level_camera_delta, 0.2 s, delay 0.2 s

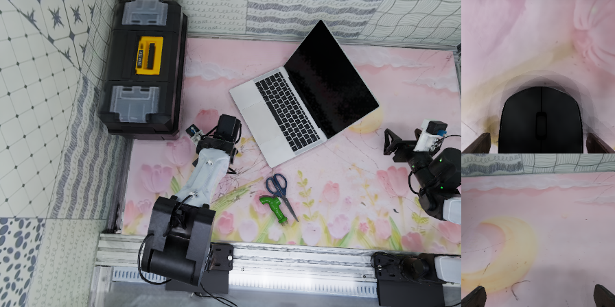R 521 765 249, -3 43 90, 100 6 1, 91. L -58 817 181, -18 97 17, 73 2 69, 80. Camera 836, 0 97 24, 100 0 0

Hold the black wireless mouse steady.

R500500500500500500458 L500500500500500500466
